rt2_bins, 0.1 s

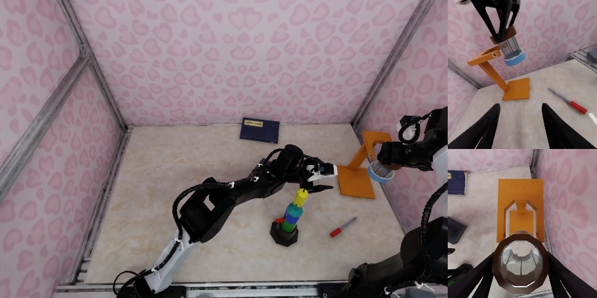R 340 -451 261, 49 -9 -87, -16 -99 1, 73. L 326 -269 178, 4 -97 -24, -93 5 -36, 65. Camera -108 85 871, 63 -1 -78, -1 -100 0

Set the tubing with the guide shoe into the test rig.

0 131 127 128 128 128 128 168 128 128 128 128 128 128 75
